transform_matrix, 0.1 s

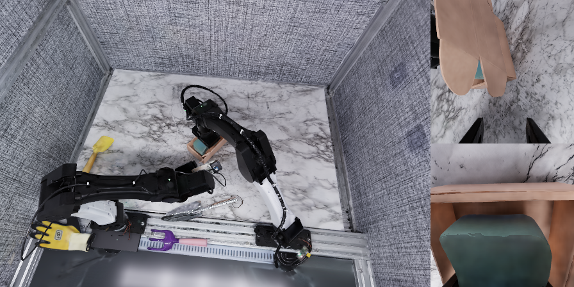R 356 15 40, 8 -2 -100, -64 -77 -4, 55. L 194 33 121, 69 -14 -71, -66 -53 -54, 42. Camera -106 -50 915, 46 3 -89, 9 -100 2
right matrix: 0.764 -0.640 0.084 0.356 -0.641 -0.767 -0.017 0.015 0.075 -0.040 -0.996 0.040; gripper: 0.055
left matrix: 0.299 -0.656 0.693 0.194 -0.835 -0.532 -0.144 0.033 0.462 -0.535 -0.707 0.121; gripper: 0.042

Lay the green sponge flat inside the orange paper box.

right matrix: 0.758 -0.646 0.089 0.357 -0.648 -0.761 -0.008 0.013 0.073 -0.051 -0.996 0.027; gripper: 0.054
left gripper: 0.043
